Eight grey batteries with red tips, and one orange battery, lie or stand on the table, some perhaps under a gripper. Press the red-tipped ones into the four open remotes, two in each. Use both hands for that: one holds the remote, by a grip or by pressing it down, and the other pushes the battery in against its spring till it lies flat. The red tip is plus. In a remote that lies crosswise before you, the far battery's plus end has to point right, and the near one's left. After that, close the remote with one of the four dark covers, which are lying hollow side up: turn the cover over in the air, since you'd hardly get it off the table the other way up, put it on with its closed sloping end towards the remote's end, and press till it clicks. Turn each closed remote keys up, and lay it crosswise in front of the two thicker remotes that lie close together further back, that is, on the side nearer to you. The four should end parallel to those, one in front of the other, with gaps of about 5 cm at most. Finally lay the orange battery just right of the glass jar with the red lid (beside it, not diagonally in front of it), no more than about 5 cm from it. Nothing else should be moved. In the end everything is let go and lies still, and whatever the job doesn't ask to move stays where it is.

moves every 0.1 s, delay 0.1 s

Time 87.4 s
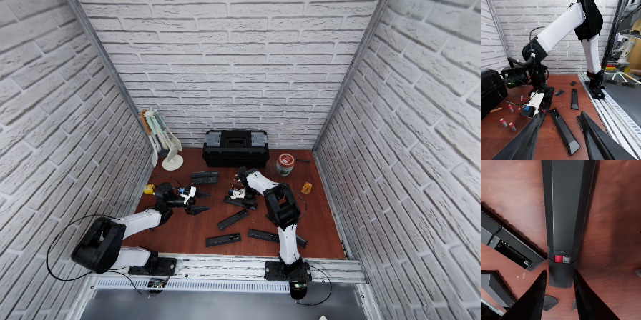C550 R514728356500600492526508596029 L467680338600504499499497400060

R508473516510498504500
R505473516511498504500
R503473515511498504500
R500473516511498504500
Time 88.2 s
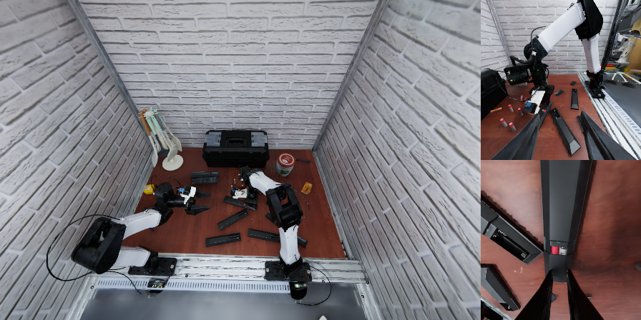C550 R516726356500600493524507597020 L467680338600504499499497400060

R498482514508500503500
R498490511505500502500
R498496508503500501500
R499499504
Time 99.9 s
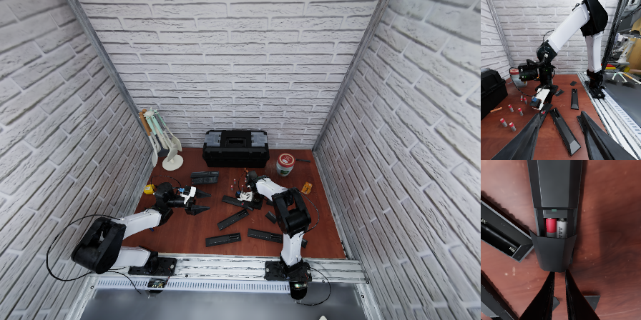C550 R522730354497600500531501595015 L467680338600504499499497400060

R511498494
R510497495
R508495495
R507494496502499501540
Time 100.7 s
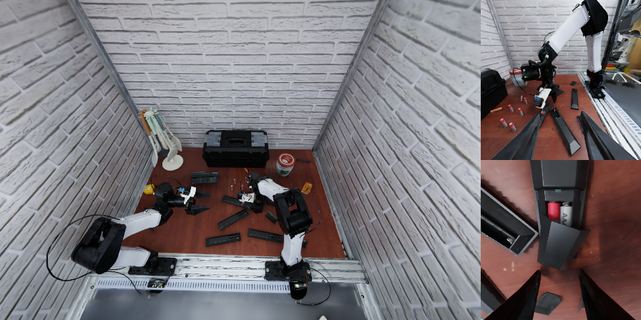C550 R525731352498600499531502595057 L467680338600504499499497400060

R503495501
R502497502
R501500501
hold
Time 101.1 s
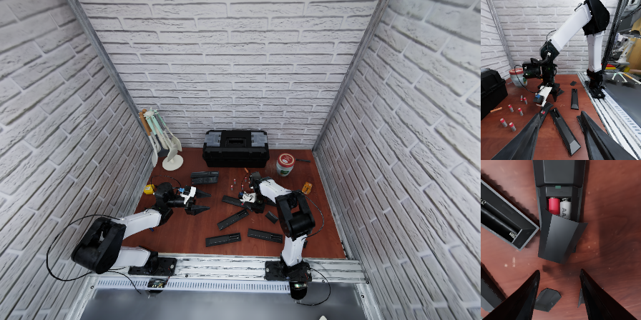C550 R525729352497600501531500595059 L467680338600504499499497400060

hold
hold
hold
R498500496499508499500
R496499492499516498500
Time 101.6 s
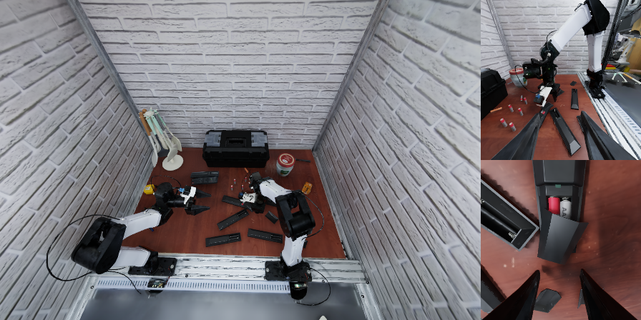C550 R526730352497600501531500595059 L467680338600504499499497400060

R495499489498524498500
R494498487498528497500
R494498489498522498500
R497499491498514498500
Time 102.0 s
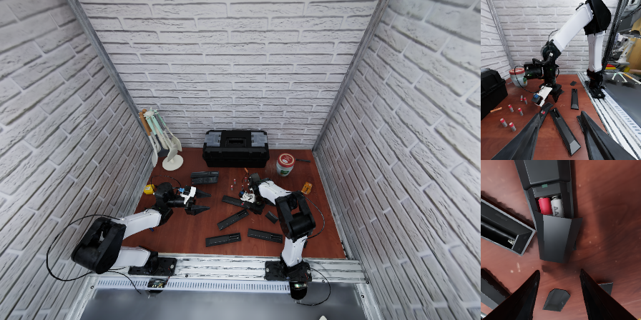C550 R525729350498600502549499587059 L467680338600504499499497400060

R498500494498508499500
R498501495499505499500
R497501496499503499500
R495501498
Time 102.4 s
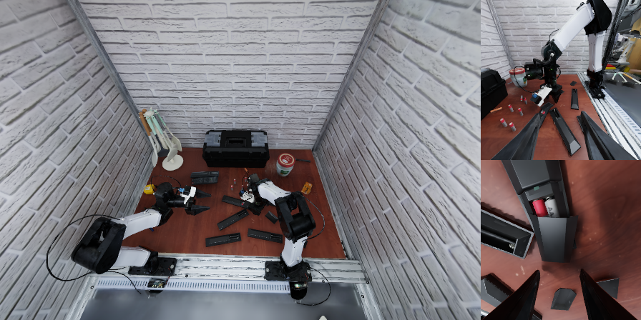C550 R524729349499600501556499583059 L467680338600504499499497400060

R492502501
R489502504
R490502504
R489503506
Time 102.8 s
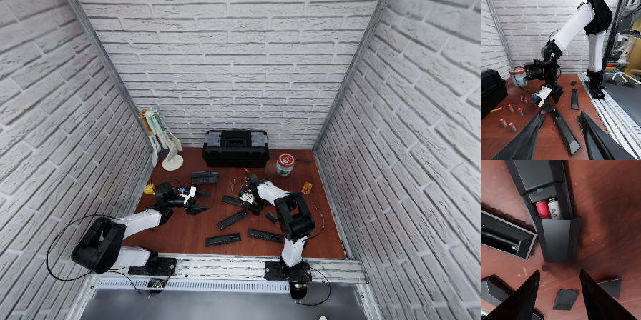C550 R523729349499600502556499583059 L467680338600504499499497400060

R489505505
R489506505
R489506505
R489505505
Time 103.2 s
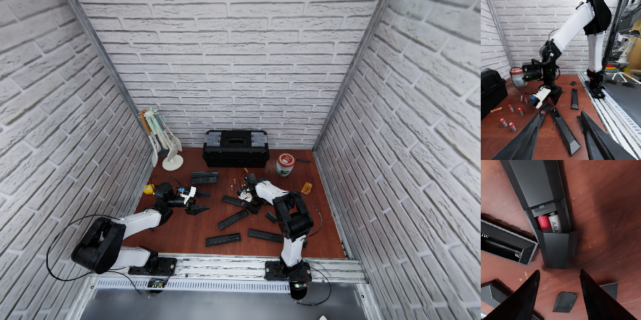C550 R521729351499600502556499583059 L467680338600504499499497400060

R491505504
R492505502498501499500
R494505501497501499500
R494505501497501499500
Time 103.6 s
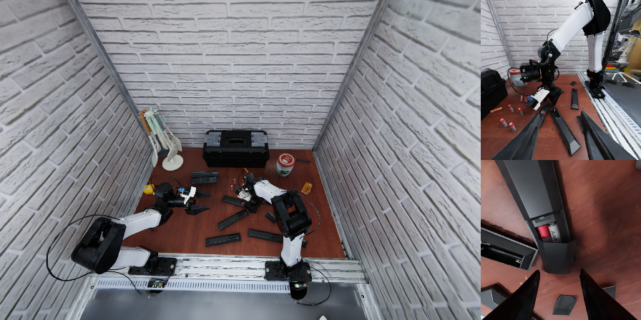C550 R519729352499600503556499583059 L467680338600504499499497400060

R495505501497501499500
R495505499497501499500
R496505498497501499500
R496505499497501499500
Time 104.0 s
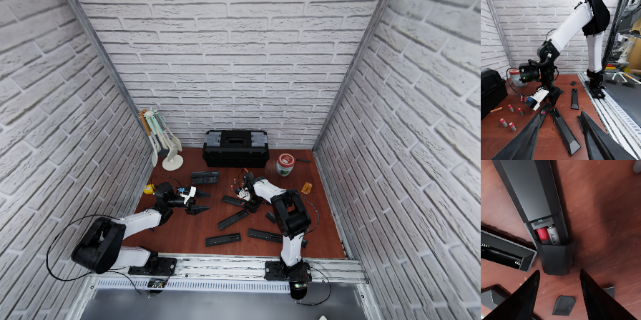C550 R519730352499600502556499583059 L467680338600504499499497400060

R496504499
R498503499
R499501499
hold
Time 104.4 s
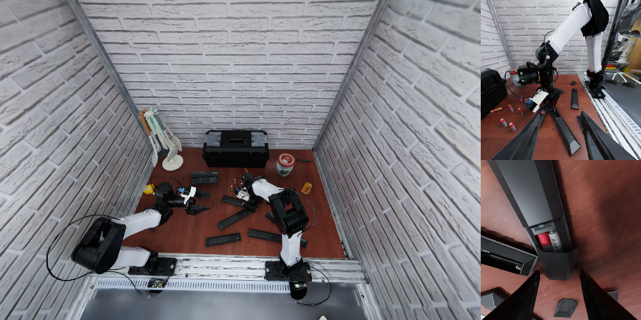C550 R518731352500600500557500582059 L467680338600504499499497400060

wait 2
R498502500
R497505500
R497505500
R498505501
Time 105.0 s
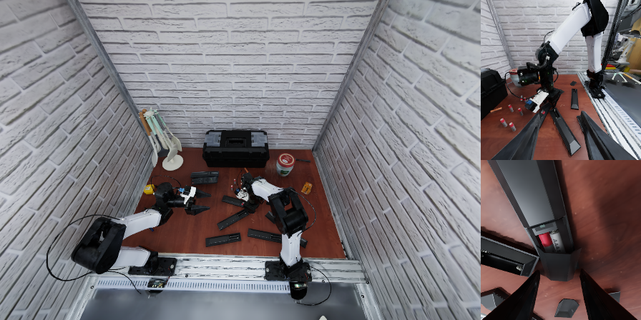C550 R518731352500600499557500582059 L467680338600504499499497400060

R499503502501500500470
R499502502502500500470
R499501502502500500484
R499502502501500501491
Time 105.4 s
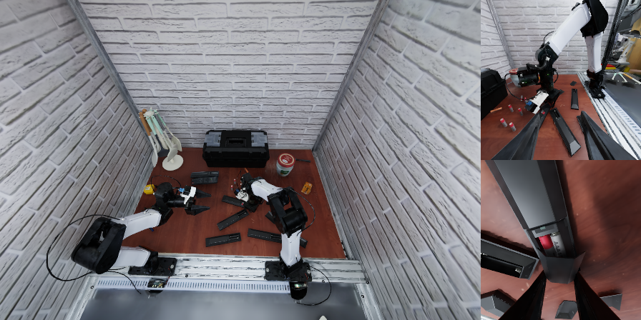C550 R518732352500600499557500582039 L467680338600504499499497400060

R500502501501500500491
R501502500501500500491
R501497500
R501492499
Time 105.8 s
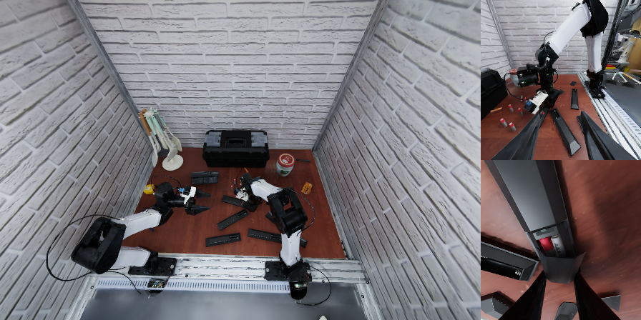C550 R517732352500600500557500582039 L467680338600504499499497400060

R500486501502500501490
R499479504505500502490
R498474505507500503490
R498469507508500504490
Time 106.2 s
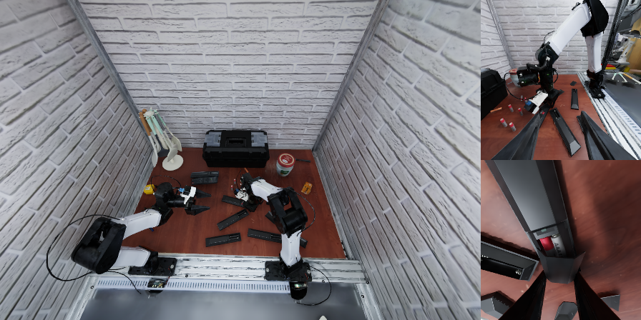C550 R517731353499600501557499582039 L467680338600504499499497400060

R497474505503495498490
R497482503497489492490
R497488503493484487490
R499495499489482483490
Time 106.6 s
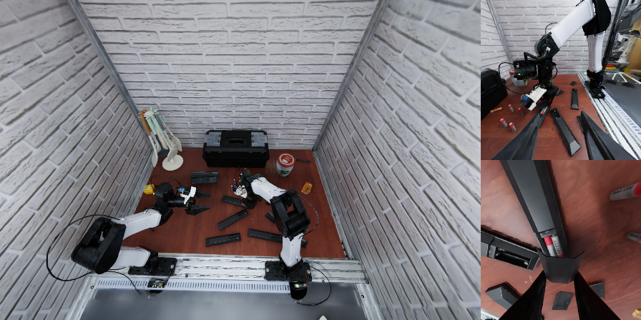C550 R515724356500600505554496584039 L467680338600504499499497400060

R504499494486481480490
R506498492485480479490
R508495492489485485490
R510494491492490490490
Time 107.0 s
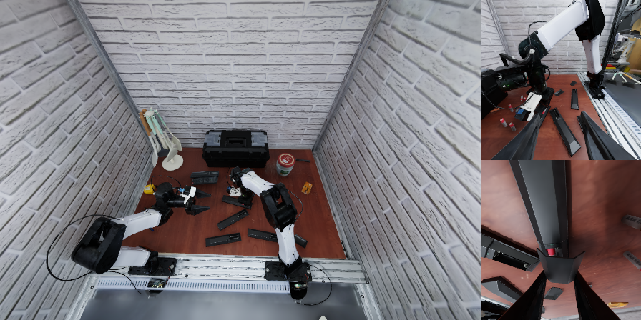C550 R512725357515599497538497592039 L467680338600504499499497400060

R512493490495495493490
R509493494496497496490
R506494496498497497490
R505494497498497498490
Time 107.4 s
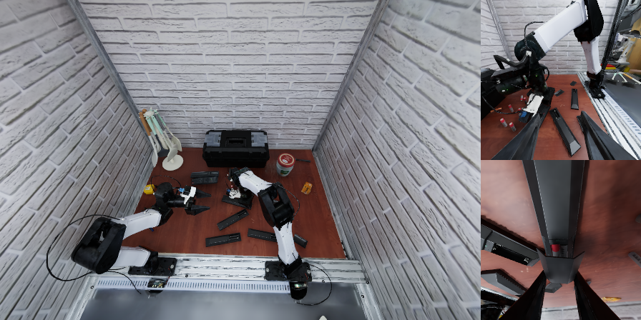C550 R513725356520598494534499594039 L467680338600504499499497400060

R504495498499498498490
R502496499
R501497500
hold
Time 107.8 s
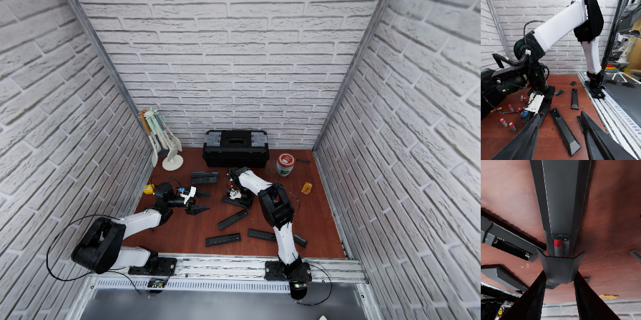C550 R515724355522597493532500595039 L467680338600504499499497400060

hold
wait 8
R499503501498499501490
R500508501496499501490
R500508501496499501490
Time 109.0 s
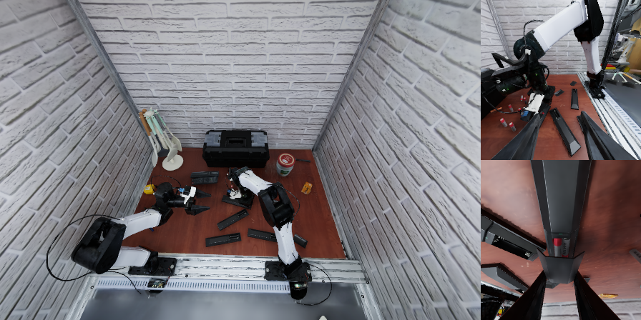C550 R514723356522597493531499595039 L467680338600504499499497400060

R501513499494498500490
R502517496492498499490
R502517496492498499490
R503515495493499500490
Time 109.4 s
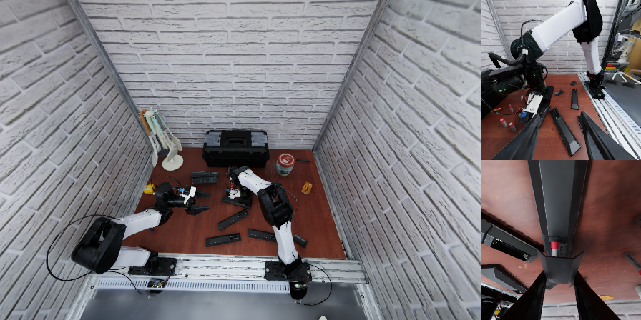C550 R514725356523597492529501596039 L467680338600504499499497400060

R503513495494500500490
R503512495495501500490
R503512495495501500490
R503512495495501500490
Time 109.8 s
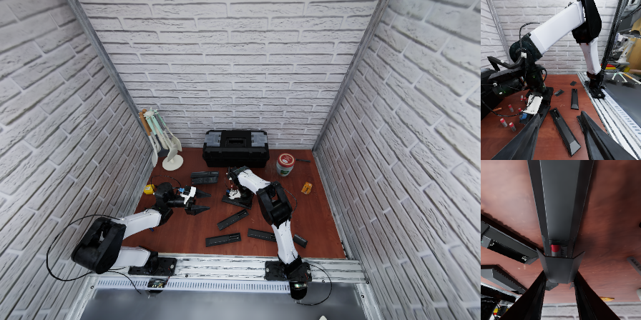C550 R514725356523597492528502596039 L467680338600504499499497400060

R503513495495501500490
R503514495495501500490
R503516495495501500490
R502516496496500500490
R502514496497500500490
R502512496497500500490
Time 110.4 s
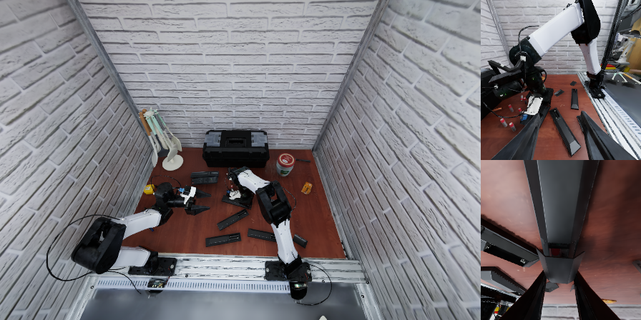C550 R514727356523597490528503596039 L467680338600504499499497400060

R502511495497500500490
R502511495496500500490
R502511495496500500490
R502511495497500500490
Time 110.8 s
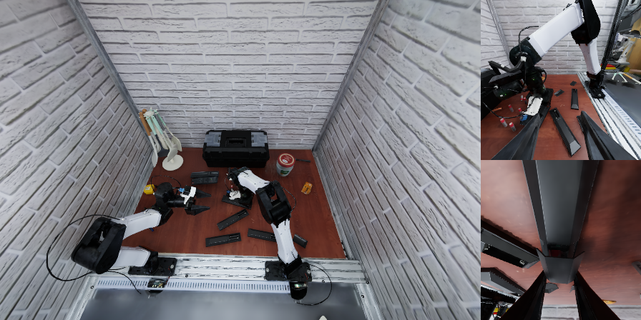C550 R514727356523597490528503596039 L467680338600504499499497400060

R502509496
R501505498
R500502500
R500502500
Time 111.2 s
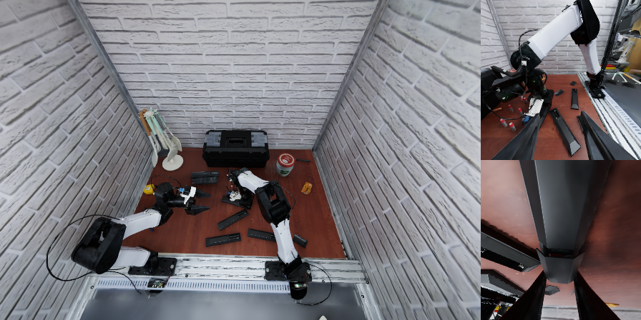C550 R514729355523597488528505596039 L467680338600504499499497400060

R500502500
R500502500
R500502500
R500502500
R500502500
R500502500
R500502500
hold
R500502500
R500503500
R500503500499500500515
R500503500499500500515
R500503500500500500511
R500504503
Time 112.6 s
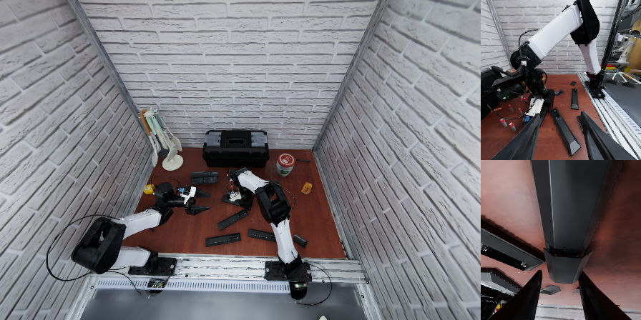C550 R515729355523596487528507596052 L467680338600504499499497400060

R500503503
R500503503
R500502503
R500500502
R499493504503501501500
R498486506505501502500
R497478508508501503500
R495469510510501505500
R490467511512501511500
R485466509512502516500
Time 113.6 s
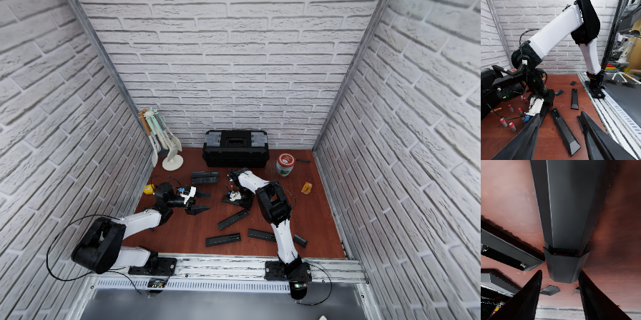C550 R514729355521597489528505596052 L467680338600504499499497400060

R482468507512502520500
R480471507511502522500
R482475507510502517500
R486476508508501512500
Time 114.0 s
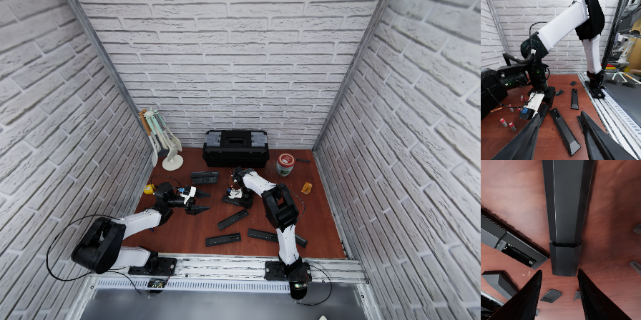C550 R511725355505600494530504595052 L467680338600504499499497400060

R489476508507500507500
R493478506506500505460
R495479505506500504460
R496481505506500503474
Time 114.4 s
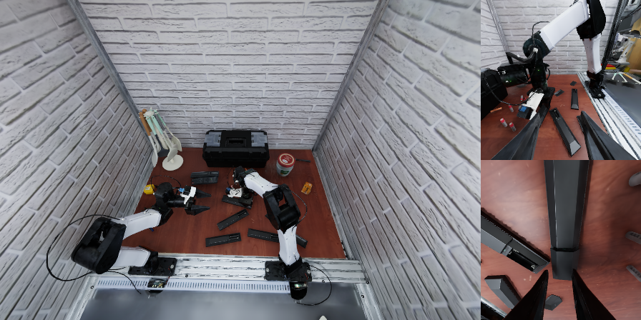C550 R509725356499600496530504595024 L467680338600504499499497400060

R497482504505500503495
R497484504505500502500
R497486504505500502500
R497487504505501502500
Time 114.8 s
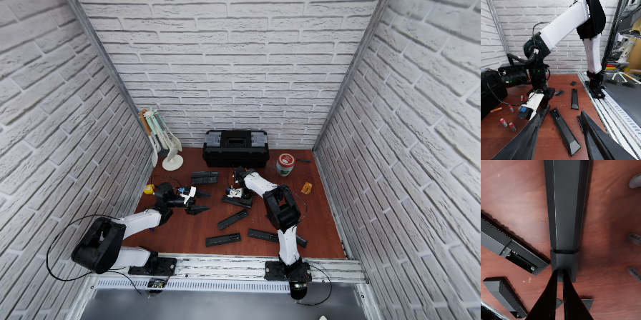C550 R509726356498600496530504595008 L467680338600504499499497400060

R497488504505501502500
R497488504505501502500
R497488504505501502500
R497487504504501502500
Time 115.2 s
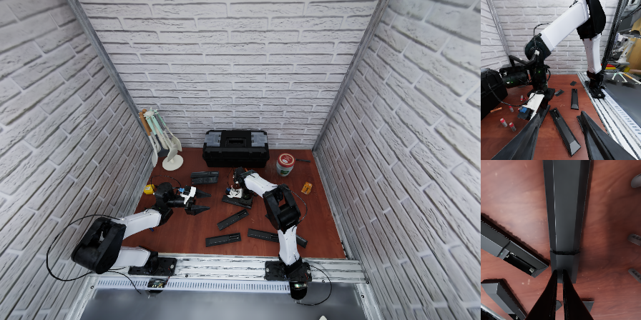C550 R509726356498600497530503595008 L467680338600504499499497400060

R497487504504501501500
R497487504504501501500
R497487504504501501500
R497488504504500501500
R498489504504500501500
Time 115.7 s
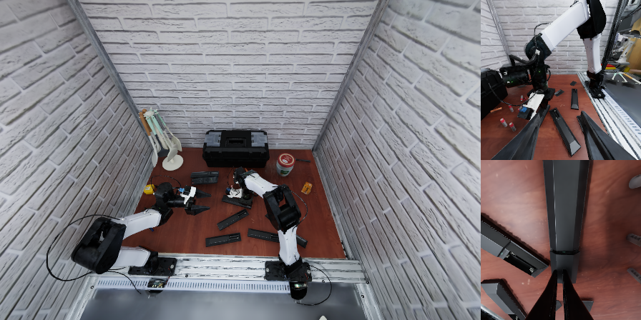C550 R509726356498600498530503595008 L467680338600504499499497400060

R499490503503501501500
R500491502
R501495501
hold
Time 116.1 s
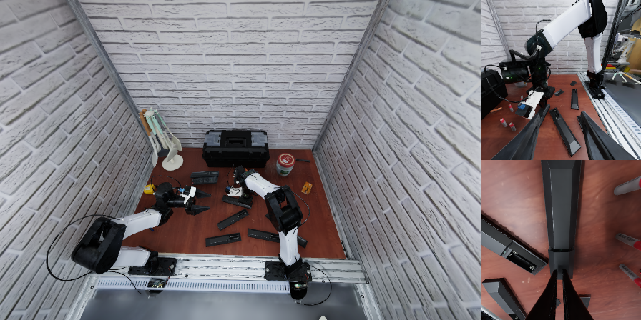C550 R508724357496600501531500595008 L467680338600504499499497400060

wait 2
R501504501
R501508502500499499500
R501511502
R500514502
R500516501
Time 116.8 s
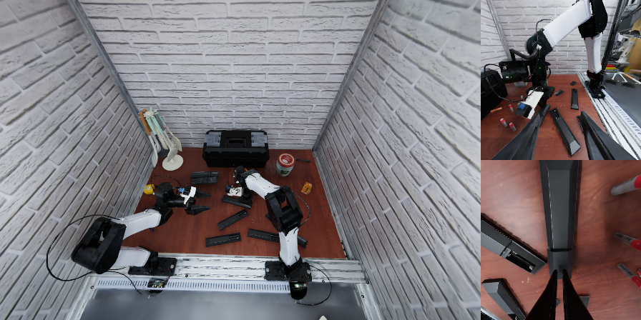C550 R508723358496600502531499595008 L467680338600504499499497400060

R501517499
R502519498
R502520497497499499500
R507528489493499496500
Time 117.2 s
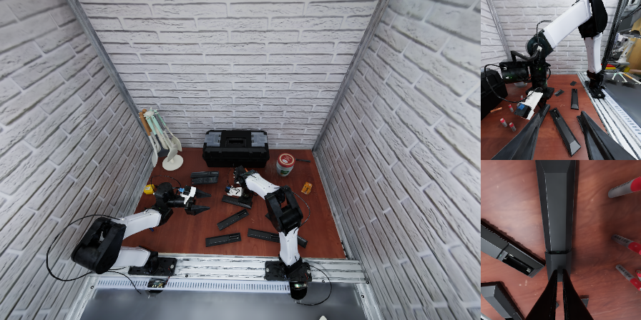C550 R508724358495600503531498595008 L467680338600504499499497400060

R512536480488499493500
R517545471484499491500
R520549465482499489500
R520545466482499490500
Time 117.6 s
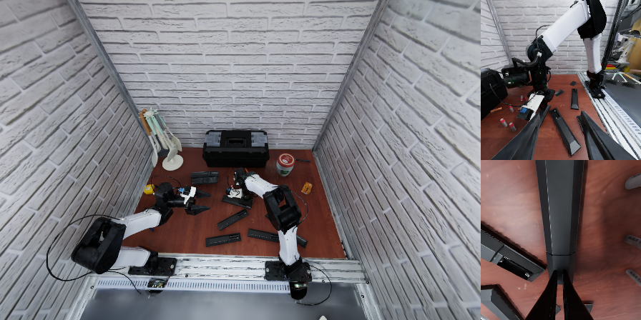C550 R509728357497600501531500595008 L467680338600504499499497400060

R519543467483499490500
R519543467483499490500
R513532476487499493500
R507521486492499496500
R502509494496499499500
R497496503501499501500
R498491502
R498486502
R499483502500499501540
R499482501500499501540
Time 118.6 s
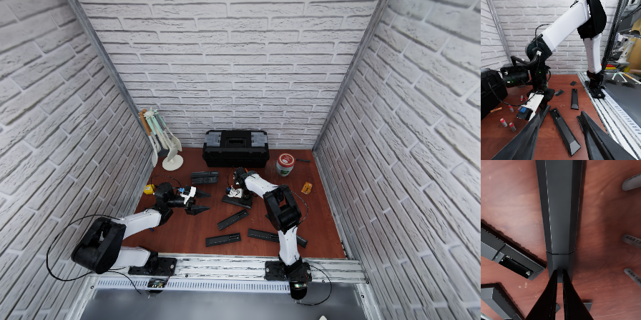C550 R509726357497600501531500595017 L467680338600504499499497400060

R500487500500499500533
R500493498499499500512
R500496498499499500507
R500497500
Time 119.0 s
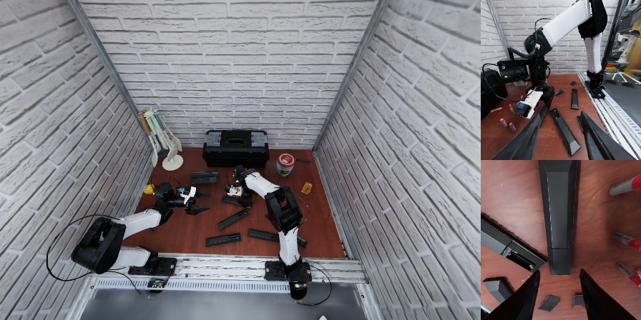C550 R508723358497600501531500595058 L467680338600504499499497400060

R499497501
R499498501
hold
hold
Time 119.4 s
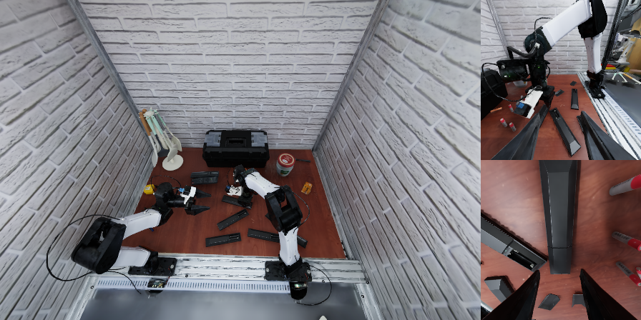C550 R508722358497600501531500595059 L467680338600504499499497400060

hold
R494501502 L500496499497501499510
R488503504 L501493497493501499510
R483507505 L502486494486501499506
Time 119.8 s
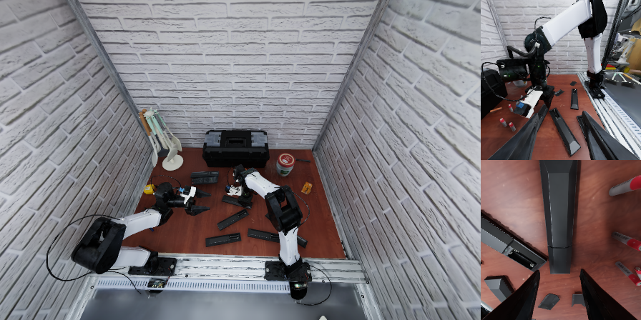C550 R508721359496600502531499595059 L467680338600504499499494400069

R481514504 L503478490480501499500
R486526499497500499500 L503473489476501499500
R492534498496501498500 L504472488472502499500
R497534498497502499500 L506474490470502499500
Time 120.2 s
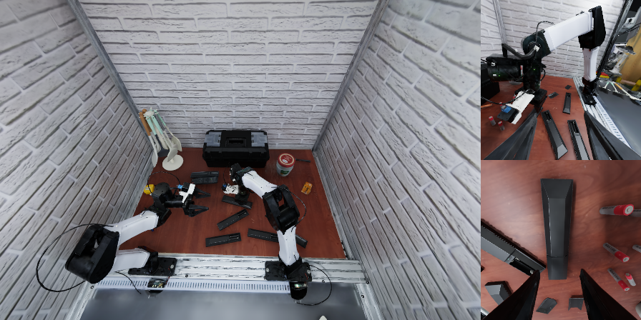C550 R504722360495600503529498596059 L467674336600502498498479402070

R498534497497502499500 L507475490469501499500
R499532495497502499500 L512479492474501500500
R499529496497502499500 L517482495480500500500
R499526496497502499500 L517488500487499500500
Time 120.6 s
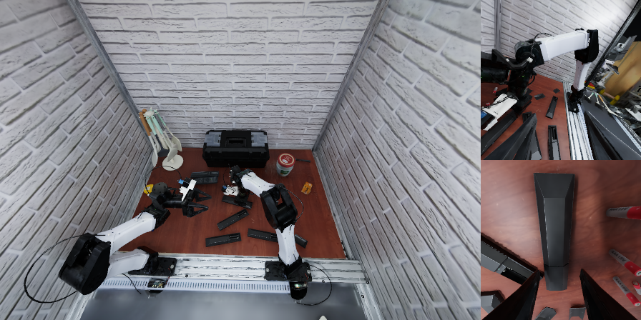C550 R503726361495600503529498596059 L469668332600500494495455411070

R499525495497501499500 L514494502492498500500
R500523494497501499500 L509496505495498500500
R500522493496501498500 L506497505497498500500
R500520493496501498500 L504495505
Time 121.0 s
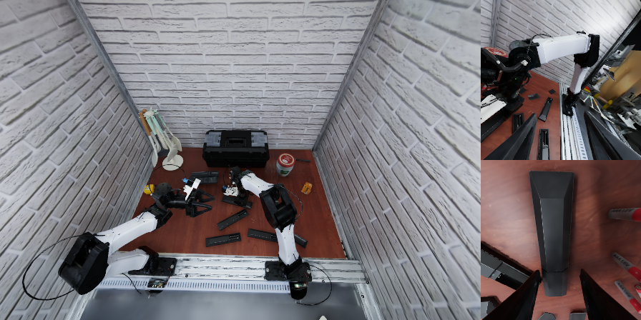C550 R503728361495600504529498596059 L472667332600500494495448415070

R500519494496501498500 L503495504
R500518494497501498470 L503494503
R500518494497501499470 L503494503
R500516494497501499484 L503496502
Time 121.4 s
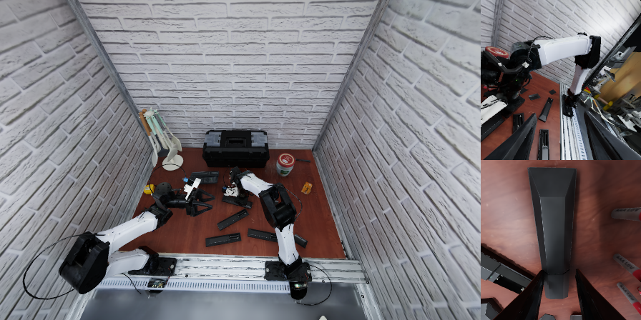C550 R503729361495600503529498596039 L473666332600500495496447415070

R502515495497501499500 L501499501
R502515494497501498500
R502515494497501498500
R502509494497501498507
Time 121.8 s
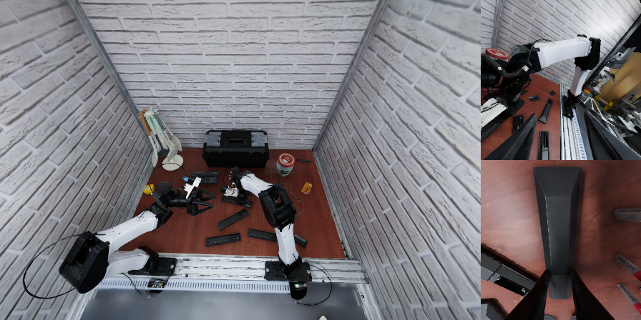C550 R503729361495600503529498596033 L473665333600500495496447415070

R502503494497501499500
R501495495497501499500
R501487495497501499500
R500473493497502502500
R498461491498502506500
R494458487498503514500
